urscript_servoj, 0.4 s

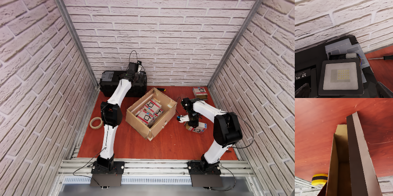R joints 16 100 69 -69 21 -56, 274 -294 85, -8 -39 -92, 96 -28 4, 37. L joints -17 132 134 -37 -7 8, 616 142 258, 81 -13 -57, -27 -95 -17, 92. Camera -128 71 893, 63 -1 -78, 0 -100 2
servoj([0.2727, 1.7525, 1.2100, -1.2106, 0.3693, -0.9844]) # right
rq_move(152) # right
servoj([-0.2881, 2.2976, 2.3447, -0.6506, -0.1168, 0.1381]) # left
rq_move(2) # left

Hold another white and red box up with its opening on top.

servoj([0.2569, 1.7844, 1.2450, -1.2322, 0.3512, -1.0106]) # right
rq_move(47) # right
rq_move(0) # left
